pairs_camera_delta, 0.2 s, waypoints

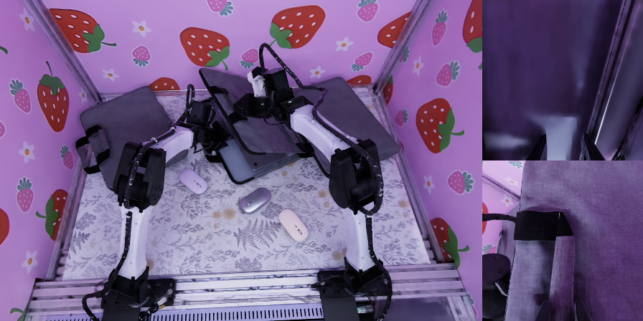R -6 -173 932, -69 -12 71, 72 0 70, 20. L -49 -74 1061, 56 7 82, 61 -71 -36, 29. Camera 910, -2 -49 -87

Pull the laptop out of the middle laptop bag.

R: position x=-2 y=+2 z=-1 rotation rx=-0.1 ry=-1.4 rz=-1.4 grip=-20 | L: position x=+10 y=-1 z=-2 rotation rx=+3.1 ry=+2.6 rz=-0.4 grip=+12
